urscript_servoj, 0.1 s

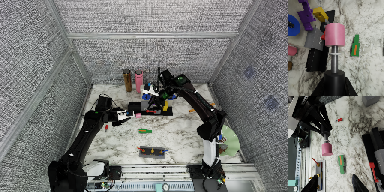R joints 32 117 127 -80 -42 -34, 310 28 270, -15 70 -70, 93 -14 -33, 52. L joints -8 68 58 -47 34 72, 271 170 201, 35 -61 -71, -92 -12 -36, 30. Camera -118 64 887, 63 0 -78, -1 -100 -1
servoj([0.5659, 2.0498, 2.2194, -1.4007, -0.7372, -0.5935]) # right
rq_move(111) # right
servoj([-0.1474, 1.1945, 1.0058, -0.8235, 0.5900, 1.2515]) # left
rq_move(174) # left

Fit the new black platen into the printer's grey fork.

servoj([0.5913, 2.0963, 2.2254, -1.4315, -0.8072, -0.6441]) # right
rq_move(108) # right
rq_move(255) # left
